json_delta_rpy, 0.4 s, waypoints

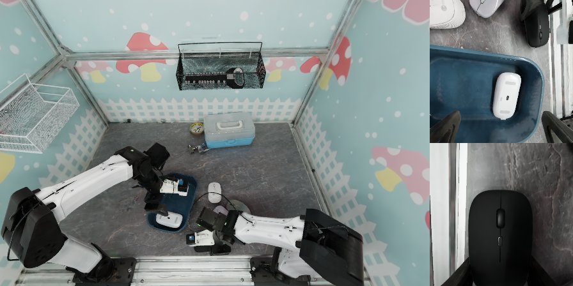R 86 -76 18, -3 24 -97, 99 11 0, 56. L 204 94 130, -21 -34 -92, -98 10 19, 91. Camera -53 -78 797, 63 0 -78, 0 -100 0

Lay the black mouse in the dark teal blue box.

{"right": {"position": {"x": 3.2, "y": 1.3, "z": 45.4}, "rotation": {"roll": 1.7, "pitch": 2.2, "yaw": -2.1}, "grip": 0.16}, "left": {"position": {"x": 11.9, "y": -7.6, "z": 30.5}, "rotation": {"roll": -6.6, "pitch": 13.6, "yaw": 9.8}, "grip": 1.00}}
